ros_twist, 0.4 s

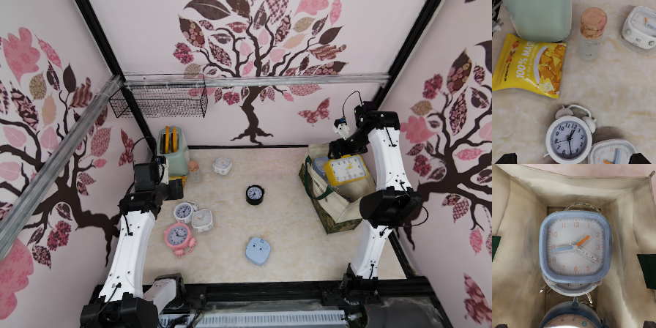R 439 -322 274, 32 11 -94, 24 -97 -3, 83. L 317 333 250, 69 4 -72, 6 -100 0, 70. Camera -116 60 891, 64 -1 -77, -2 -100 -1

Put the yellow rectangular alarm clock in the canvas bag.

right_twist: {linear: {x: -0.025, y: 0.009, z: -0.112}, angular: {x: -0.04, y: 0.25, z: 0.12}}
right_gripper: {position: 0.058}
left_twist: {linear: {x: 0.000, y: 0.000, z: 0.000}, angular: {x: 0.00, y: 0.00, z: 0.00}}
left_gripper: {position: 0.070}
